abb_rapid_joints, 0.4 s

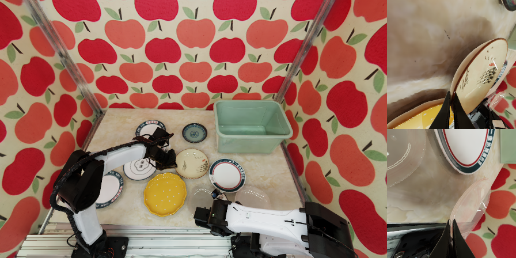R joints 72 73 38 -77 30 41, 107 -240 68, 36 -48 -80, 48 -64 60, 5. L joints -30 111 74 -35 23 -45, 326 34 44, 4 -49 -87, 18 -85 49, 6. Camera -54 -55 793, 63 0 -77, 0 -100 0
T_ROB_R: MoveAbsJ [71.8,73.5,37.6,-76.8,29.5,40.6], vmax, fine, tool0;
T_ROB_R: g_MoveTo 5.0;
T_ROB_L: MoveAbsJ [-30.0,110.6,74.4,-35.4,23.3,-45.5], vmax, fine, tool0;
T_ROB_L: g_MoveTo 6.3;

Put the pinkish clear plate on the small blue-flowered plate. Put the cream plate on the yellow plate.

T_ROB_R: g_MoveTo 0.0;
T_ROB_L: MoveAbsJ [-29.9,107.7,76.5,-35.0,24.9,-45.0], vmax, fine, tool0;
T_ROB_L: g_MoveTo 0.0;
